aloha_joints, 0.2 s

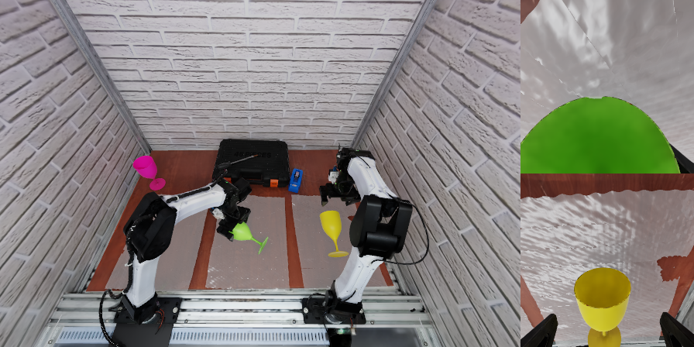R joints -9 111 96 -78 2 -9, 350 -367 120, -7 -3 -100, 0 -100 3, 94. L joints -39 120 89 -60 13 -99, 272 29 33, -18 -16 -97, 85 -52 -7, 92. Camera -52 -54 805, 63 -1 -78, 0 -100 1
[-0.683, 2.101, 1.551, -1.051, 0.234, -1.726, 0.98, -0.154, 1.935, 1.682, -1.366, 0.038, -0.162, 1.00]

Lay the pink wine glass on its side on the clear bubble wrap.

[-0.678, 2.085, 1.568, -1.041, 0.234, -1.728, 1.00, -0.154, 1.935, 1.682, -1.366, 0.038, -0.162, 1.00]
